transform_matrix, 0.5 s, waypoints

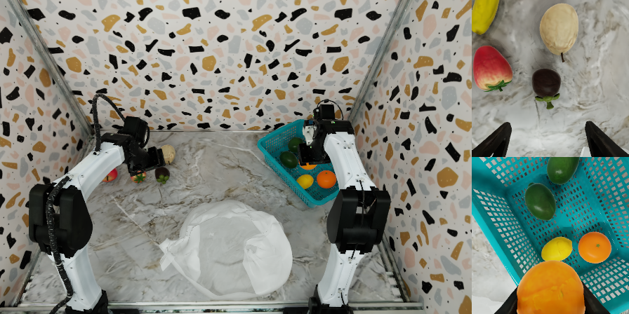R 449 -320 171, 35 1 -94, 8 -100 2, 52. L 459 218 128, 39 -11 -91, 22 -95 21, 77. Camera -121 -55 888, 63 -2 -77, -1 -100 1
right matrix: 0.935 0.078 0.345 0.449 0.079 -0.997 0.010 -0.320 0.345 0.018 -0.938 0.171; gripper: 0.052
left matrix: 0.896 0.215 0.387 0.459 0.279 -0.954 -0.115 0.218 0.345 0.211 -0.915 0.128; gripper: 0.077

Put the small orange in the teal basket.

right matrix: 0.904 0.158 0.398 0.538 0.159 -0.987 0.032 -0.376 0.398 0.034 -0.917 0.153; gripper: 0.041
left matrix: 0.886 0.211 0.413 0.461 0.282 -0.952 -0.118 0.218 0.368 0.221 -0.903 0.140
